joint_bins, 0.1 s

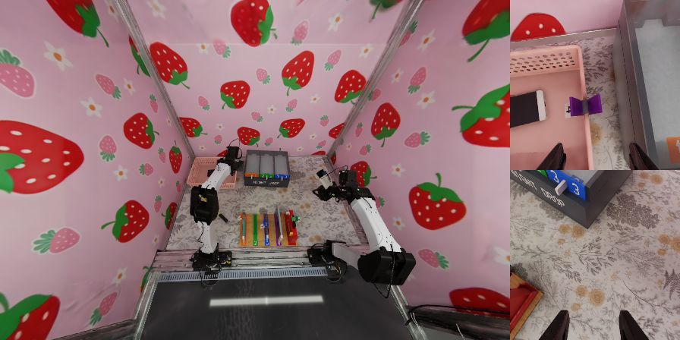R joints -5 66 60 -51 -22 -30, 290 -275 204, 56 32 -76, 50 -87 0, 45. L joints -14 114 100 -35 -4 -4, 518 191 167, 64 -8 -77, -14 -99 -2, 56. Camera -119 87 893, 63 -2 -77, -3 -100 0

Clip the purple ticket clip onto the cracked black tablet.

128 128 128 128 128 128 125 128 129 128 129 128 128 152
